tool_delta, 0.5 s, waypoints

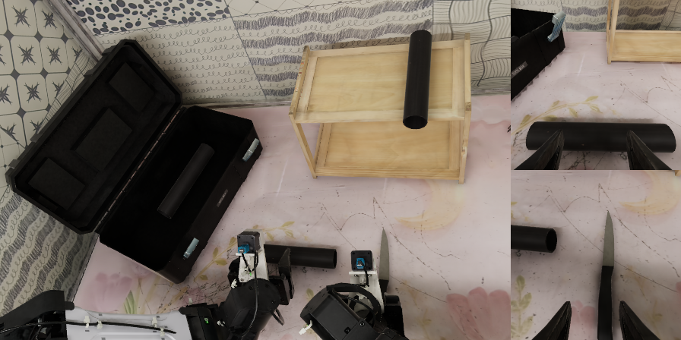R -46 796 252, 5 74 67, 100 1 -9, 49. L -215 777 348, 18 41 89, 98 0 -20, 61. Camera 866, -25 79 56, 95 30 0

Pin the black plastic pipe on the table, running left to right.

R503512501491503505499 L498500500499499501499
